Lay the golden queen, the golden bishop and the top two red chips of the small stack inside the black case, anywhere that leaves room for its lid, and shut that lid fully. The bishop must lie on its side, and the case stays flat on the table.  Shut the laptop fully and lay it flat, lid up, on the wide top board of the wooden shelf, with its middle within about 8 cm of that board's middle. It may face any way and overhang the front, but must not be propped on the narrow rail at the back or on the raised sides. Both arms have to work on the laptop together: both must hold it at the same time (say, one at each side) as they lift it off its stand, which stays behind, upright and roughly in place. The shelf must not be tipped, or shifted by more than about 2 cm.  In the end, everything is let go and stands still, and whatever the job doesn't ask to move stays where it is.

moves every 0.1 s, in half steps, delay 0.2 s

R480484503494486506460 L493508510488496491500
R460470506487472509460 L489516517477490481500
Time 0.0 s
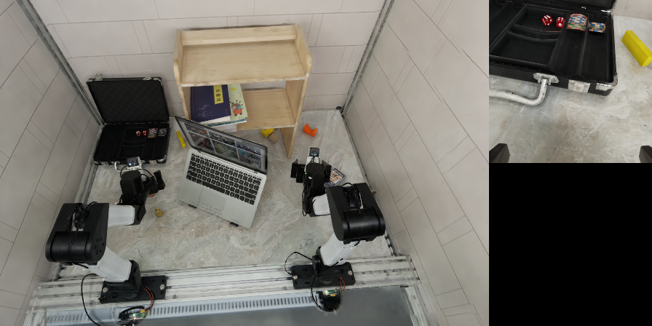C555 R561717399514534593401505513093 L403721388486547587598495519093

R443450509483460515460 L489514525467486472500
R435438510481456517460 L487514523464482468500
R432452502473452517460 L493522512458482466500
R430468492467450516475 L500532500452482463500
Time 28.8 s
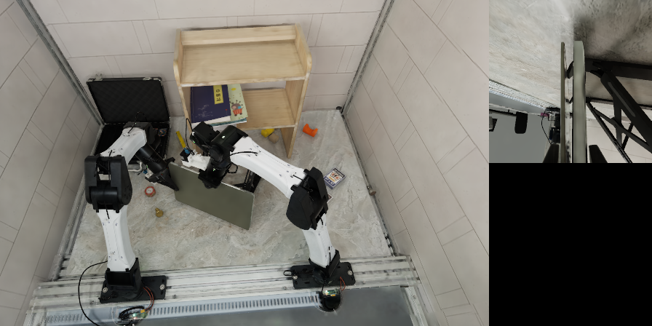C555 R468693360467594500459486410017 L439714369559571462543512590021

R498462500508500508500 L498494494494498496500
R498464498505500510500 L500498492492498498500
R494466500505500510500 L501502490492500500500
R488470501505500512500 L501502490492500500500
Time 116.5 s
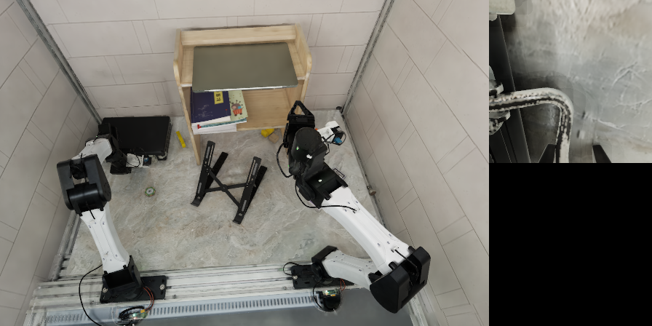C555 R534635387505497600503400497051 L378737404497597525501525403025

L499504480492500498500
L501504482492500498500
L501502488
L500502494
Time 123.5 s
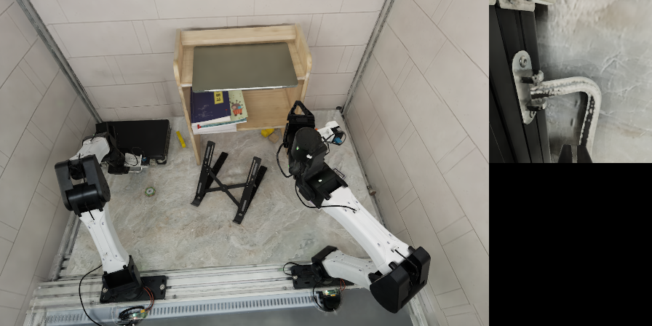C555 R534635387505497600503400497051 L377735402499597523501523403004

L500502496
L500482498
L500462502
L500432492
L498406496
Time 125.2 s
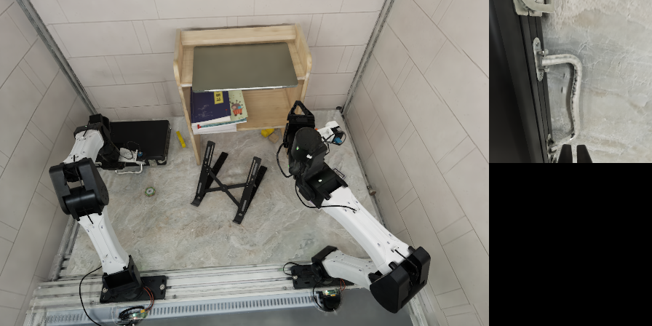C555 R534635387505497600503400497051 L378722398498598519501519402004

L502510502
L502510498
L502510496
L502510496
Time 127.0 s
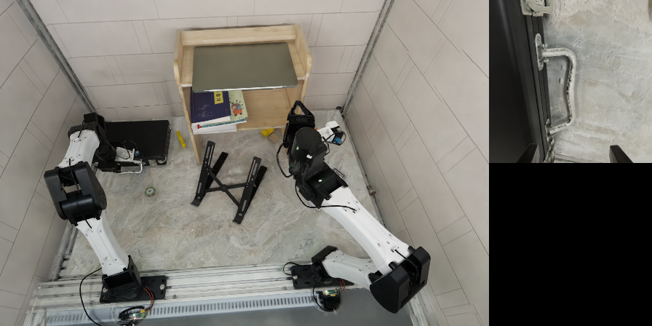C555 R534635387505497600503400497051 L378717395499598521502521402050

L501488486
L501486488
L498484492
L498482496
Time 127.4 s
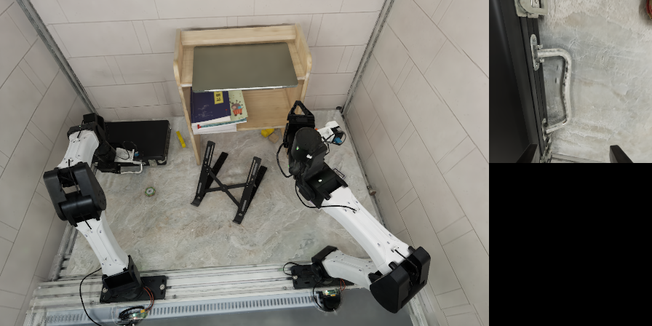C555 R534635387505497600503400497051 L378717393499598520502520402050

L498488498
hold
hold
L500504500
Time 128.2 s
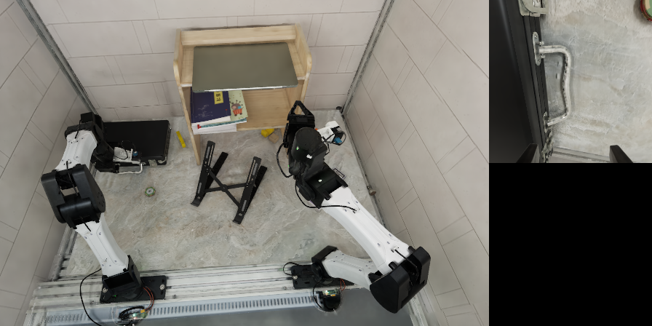C555 R534635387505497600503400497051 L378714393499598521501521402050

L500504500
hold
hold
hold
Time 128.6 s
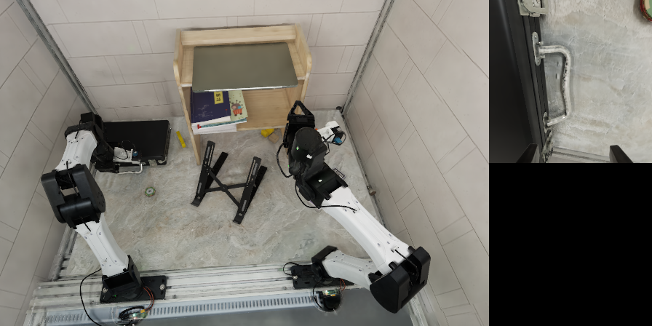C555 R534635387505497600503400497051 L378714393499598521501521402050

hold
hold
hold
hold
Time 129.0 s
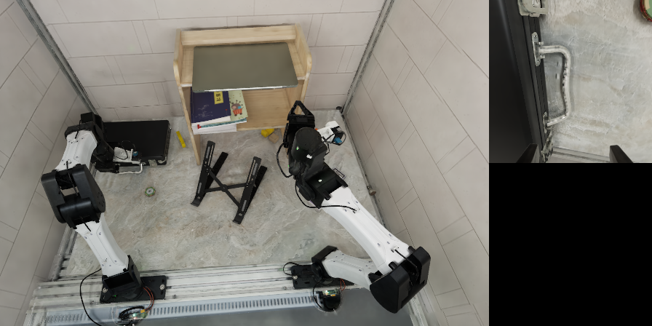C555 R534635387505497600503400497051 L378714393499598521501521402050

done
